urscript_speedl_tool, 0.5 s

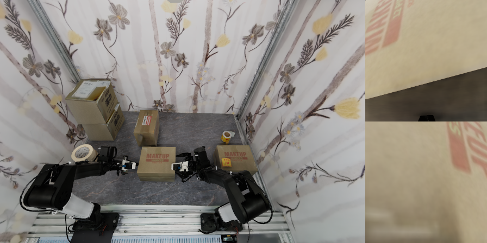R -3 808 384, -79 52 33, 0 -53 85, 90. L -229 811 381, 89 41 22, -1 49 -87, 0. Camera 883, 2 75 67, 100 -3 0

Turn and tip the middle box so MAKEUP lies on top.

speedl(in_tool([-0.008, 0.006, -0.024, -0.01, -0.05, 0.02]), a=5) # right
rq_move(12) # right
speedl(in_tool([0.000, -0.002, -0.025, 0.00, -0.02, -0.01]), a=5) # left
rq_move(255) # left
